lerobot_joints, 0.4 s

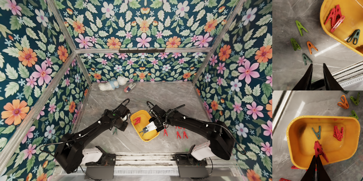R joints 48 86 57 -43 -10 -72, 196 -51 102, 7 34 -94, 85 47 23, 4. L joints -36 74 48 -53 -1 -6, 203 167 101, 16 -10 -98, -49 -87 0, 25. Camera -109 54 904, 63 1 -77, 0 -100 -1
{"right_j1.pos": 47.6, "right_j2.pos": 86.0, "right_j3.pos": 56.7, "right_j4.pos": -43.1, "right_j5.pos": -9.7, "right_j6.pos": -71.7, "right_grip.pos": 4, "left_j1.pos": -36.0, "left_j2.pos": 73.7, "left_j3.pos": 48.5, "left_j4.pos": -52.7, "left_j5.pos": -0.6, "left_j6.pos": -5.5, "left_grip.pos": 27}

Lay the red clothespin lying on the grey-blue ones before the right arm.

{"right_j1.pos": 42.3, "right_j2.pos": 82.8, "right_j3.pos": 54.2, "right_j4.pos": -43.8, "right_j5.pos": -6.2, "right_j6.pos": -54.0, "right_grip.pos": 0, "left_j1.pos": -36.0, "left_j2.pos": 73.7, "left_j3.pos": 48.5, "left_j4.pos": -52.7, "left_j5.pos": -0.6, "left_j6.pos": -5.5, "left_grip.pos": 28}
